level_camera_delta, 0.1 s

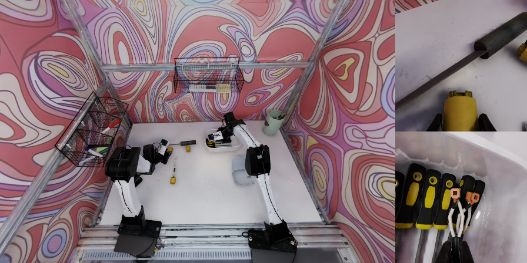R 111 856 673, -44 86 26, -25 -39 89, 8. L -214 875 595, 44 48 76, 85 5 -52, 31. Camera 897, -2 75 66, 100 3 0

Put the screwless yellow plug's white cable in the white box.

R501500500500500500492 L500500500500500500469
